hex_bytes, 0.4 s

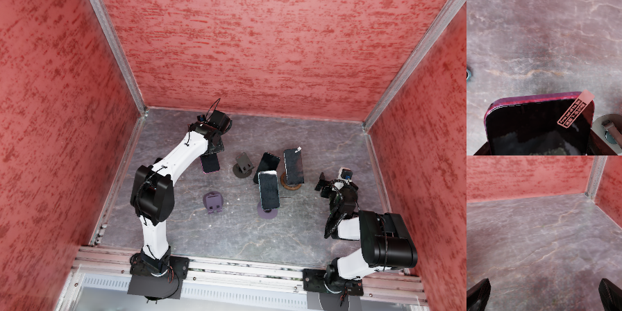R 419 872 454, 24 27 93, 97 1 -25, 95. L -97 813 555, -16 88 44, 96 3 29, 71. Camera 961, 1 84 54, 100 -1 0

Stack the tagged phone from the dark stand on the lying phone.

80080080080080080000E7C95DD8CA74B73394C672
